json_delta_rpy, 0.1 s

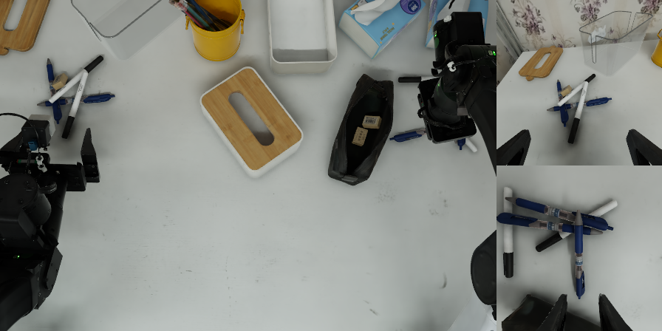R 416 -336 84, 3 -20 -98, -99 -17 0, 29. L 383 304 107, 93 5 -37, 0 -99 -13, 89. Camera 153 6 868, 23 -2 -97, 0 -100 2

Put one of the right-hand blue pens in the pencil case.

{"right": {"position": {"x": 0.1, "y": -0.7, "z": -2.4}, "grip": 0.32}}
